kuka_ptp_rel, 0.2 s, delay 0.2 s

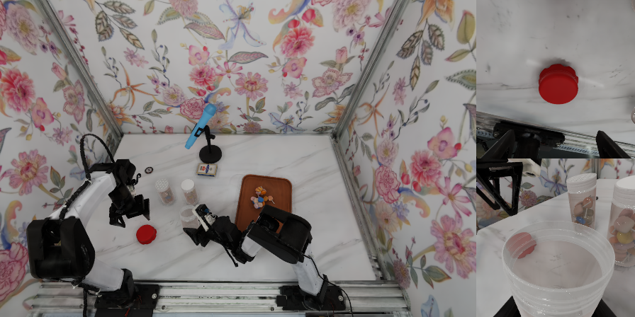R joints 59 116 38 64 -5 13, 230 115 67, 42 87 -24, 85 -48 -23, 63. L joints 2 88 67 -79 3 -17, 221 305 114, -16 -6 -99, 34 -94 0, 81. Camera -130 -66 898, 63 1 -78, 1 -100 -1

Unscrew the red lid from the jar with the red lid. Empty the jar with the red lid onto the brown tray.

R: PTP_REL {A1 2.82, A2 4.86, A3 4.06, A4 2.41, A5 2.67, A6 -3.64}
R: GRIP(52.1)
L: GRIP(81.8)
